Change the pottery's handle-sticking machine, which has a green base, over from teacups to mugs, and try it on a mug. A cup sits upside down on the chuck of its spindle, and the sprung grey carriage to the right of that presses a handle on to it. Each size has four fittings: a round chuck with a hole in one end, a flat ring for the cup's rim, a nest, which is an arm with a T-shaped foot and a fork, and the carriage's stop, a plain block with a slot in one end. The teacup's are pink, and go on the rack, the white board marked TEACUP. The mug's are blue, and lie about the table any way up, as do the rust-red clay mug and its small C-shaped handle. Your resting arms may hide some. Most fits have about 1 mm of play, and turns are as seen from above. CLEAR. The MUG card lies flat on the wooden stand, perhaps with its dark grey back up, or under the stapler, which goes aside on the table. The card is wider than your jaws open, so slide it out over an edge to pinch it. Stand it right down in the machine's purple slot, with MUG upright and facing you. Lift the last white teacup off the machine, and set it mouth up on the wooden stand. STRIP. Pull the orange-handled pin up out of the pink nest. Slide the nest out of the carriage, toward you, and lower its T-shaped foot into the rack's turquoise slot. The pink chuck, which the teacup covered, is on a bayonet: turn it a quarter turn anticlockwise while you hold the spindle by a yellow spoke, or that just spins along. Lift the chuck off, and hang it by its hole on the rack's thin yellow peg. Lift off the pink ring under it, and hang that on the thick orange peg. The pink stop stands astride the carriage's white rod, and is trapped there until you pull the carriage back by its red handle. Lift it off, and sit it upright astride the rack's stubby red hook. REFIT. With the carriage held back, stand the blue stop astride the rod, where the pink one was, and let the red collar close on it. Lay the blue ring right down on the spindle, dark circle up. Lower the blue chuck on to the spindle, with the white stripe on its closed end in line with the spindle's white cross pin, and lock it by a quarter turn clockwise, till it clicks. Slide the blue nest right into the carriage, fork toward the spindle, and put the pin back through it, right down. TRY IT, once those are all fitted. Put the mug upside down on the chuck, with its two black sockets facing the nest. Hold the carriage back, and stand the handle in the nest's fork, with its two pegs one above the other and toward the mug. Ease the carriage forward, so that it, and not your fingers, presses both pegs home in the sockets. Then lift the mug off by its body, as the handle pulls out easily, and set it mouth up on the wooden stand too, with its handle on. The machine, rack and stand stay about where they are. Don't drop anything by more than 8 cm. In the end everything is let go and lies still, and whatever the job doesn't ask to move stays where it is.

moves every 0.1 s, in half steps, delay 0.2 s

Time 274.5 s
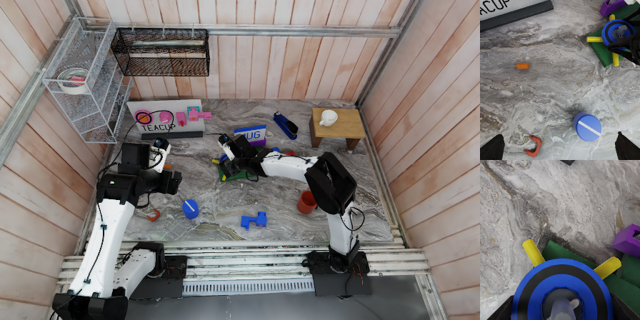C557 R498721389460577549576498565079 L454682355517580558596500472094

R501510502
R500508500
R499504498
R500504500
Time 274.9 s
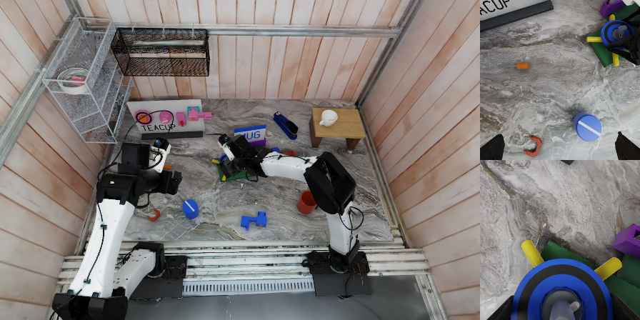C557 R498722390460577549576498565079 L454682355517580558596500472094

R500504500499500498515
R500504500499500498515
R500504500499500498512
hold
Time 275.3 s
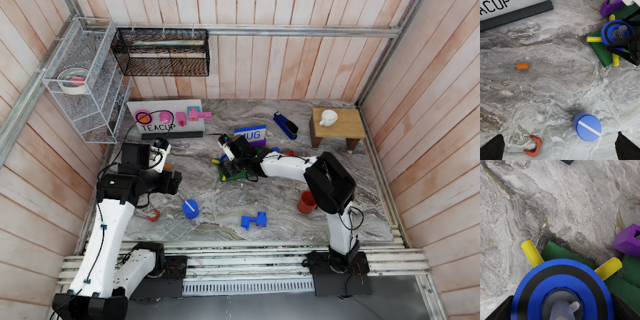C557 R498722390460578549576498565092 L454682355517580558596500472094

R500494500
R500494500
R513480487497500499500 L506512498498524516500
R525466472496500498500 L511526498495548529500
R531448463499500498500 L517548496489570541495
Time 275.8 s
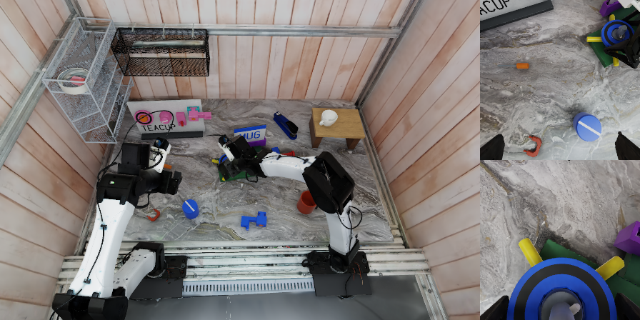C557 R498723390461578549576498565093 L454682355517580558596501471094

R531426460502500503500 L523564495483584547495
R521430474503500505500 L532580486477598549492
R511448483 L533584478476608547495
R506476487 L531582470475614543493
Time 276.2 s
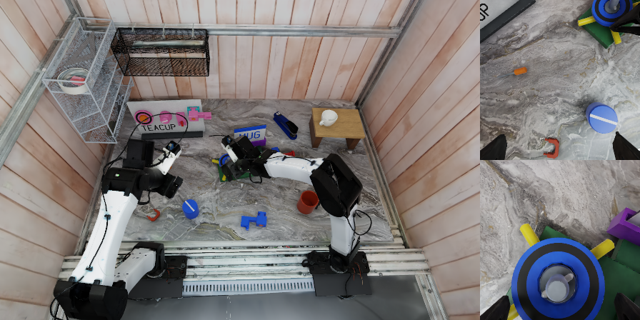C557 R502717386461578549577498564093 L456690355518587546578516440087

R506490487 L532578465474618536495
R504488488 L533578459472618530500
R503486491 L531578453469616523500
R502486492 L527570451469604515500
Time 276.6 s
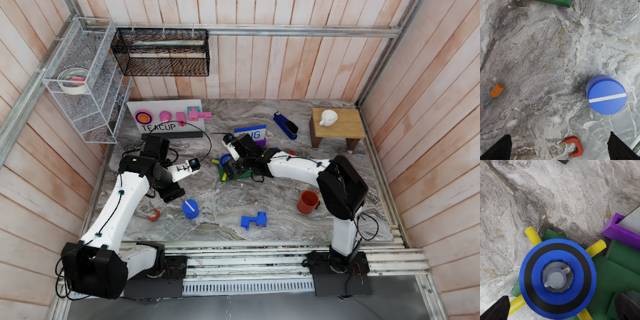C557 R503716386461579548577498564093 L460703352517595525532518407081

R500486493 L525562447471594510500
R498488494 L523548451473574506500
R499494496 L518538455475556502500
L514524462480536499500
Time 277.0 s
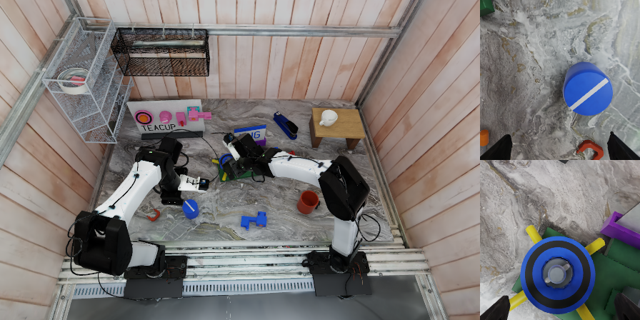C557 R503714385461578548577498564093 L462712347516598508491509401081

R502504499 L509514466483522497500
L508506468485512495500
L509504470485508495500
L507504471483506497500
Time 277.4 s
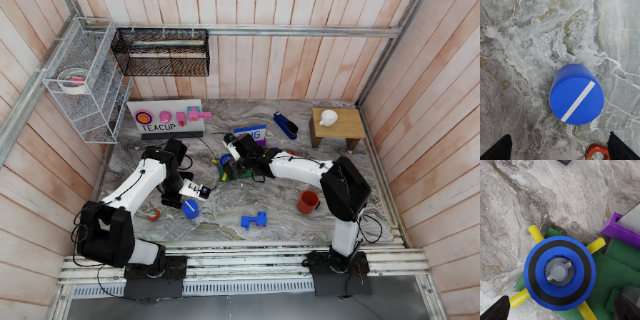C557 R503714384461578548576498564093 L462715346515599502474506404081

L507504471484504498500
L507504474486504497500
L504500481492502498500
L502500489
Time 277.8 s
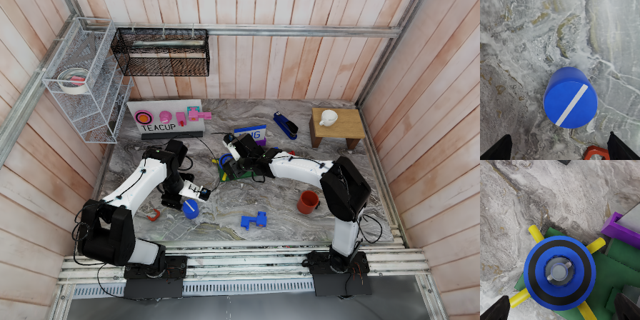C557 R503714384461578548576498564093 L463716343516599497472502404081

L501500494
L499500498
hold
hold
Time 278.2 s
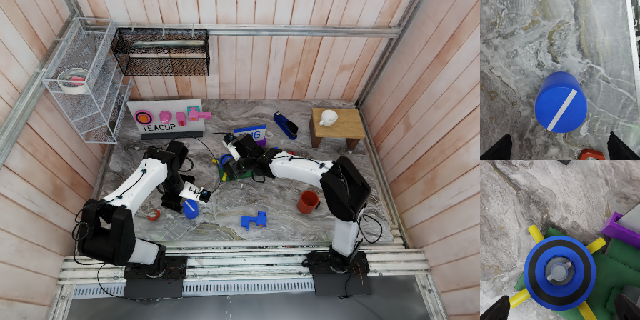C557 R503714384461578548576498564093 L463715342516598495471500404081

hold
L503518501
L508534497
L512550500503500501500
L513552506
L512540514507496500500
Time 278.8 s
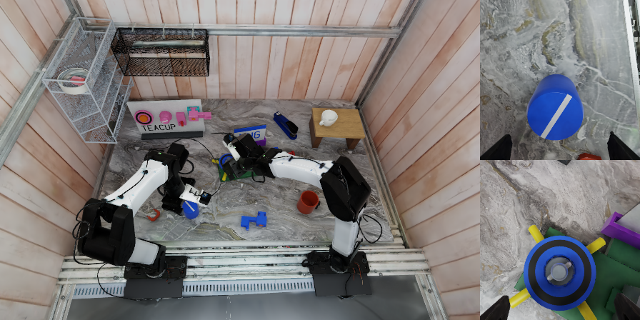C557 R503714384461578548576498564093 L464720339516598492469497405081

L509532518509496499500
L509526518509496499500
L508526516507496500500
L506518513506496501500
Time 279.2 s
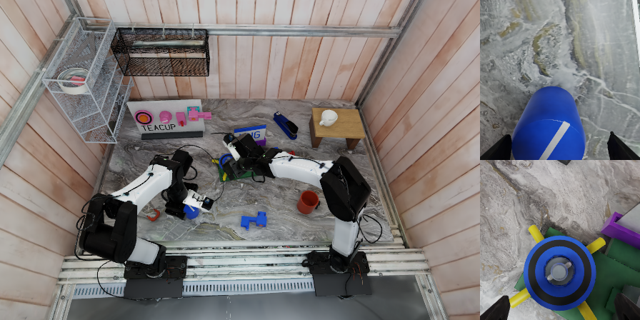C557 R503714384461578548576498564093 L465726339516598493469498405081

L504516514506496501500
L503516512506496501500
L502520511506496501500
L503520508504496502500
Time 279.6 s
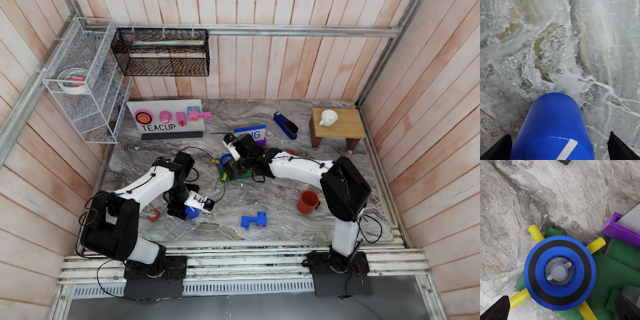C557 R503714384461578548576498564093 L465728339516598494469499405081

L502518511506496501500
L502512511506496501500
L500508512506496501500
L499504510504496502500
